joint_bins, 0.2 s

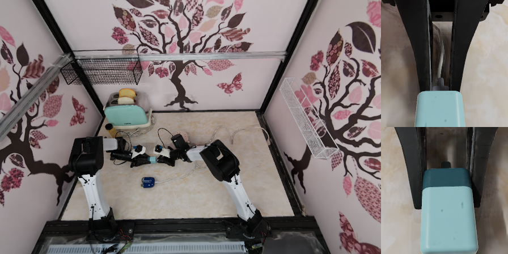R joints 39 132 80 10 -42 -31, 346 125 19, 0 86 -51, 100 -1 -1, 13. L joints 6 125 70 -46 65 102, 345 187 24, 1 -91 -42, -100 -1 0, 26. Camera -123 -56 869, 64 0 -77, -2 -100 -1

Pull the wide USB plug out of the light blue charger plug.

127 128 130 124 125 120 0 128 128 128 128 128 128 0
